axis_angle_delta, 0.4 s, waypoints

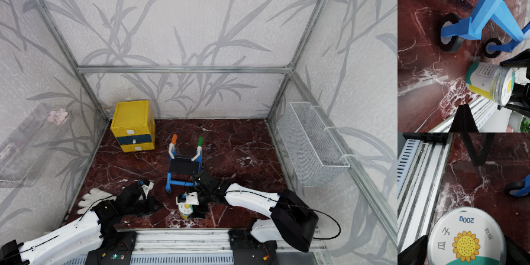R 124 -25 79, -10 65 -75, 99 15 -1, 90. L 127 103 79, 24 -68 -70, 4 -71 70, 0. Camera -119 -61 903, 63 -1 -77, -1 -100 1

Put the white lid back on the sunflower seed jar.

right position: -0.2 -0.6 2.5; rotation: -0.87 0.38 -0.31 3.8; gripper: 9.1
left position: -0.6 0.9 0.6; rotation: 0.71 0.70 -0.06 1.5; gripper: 4.6
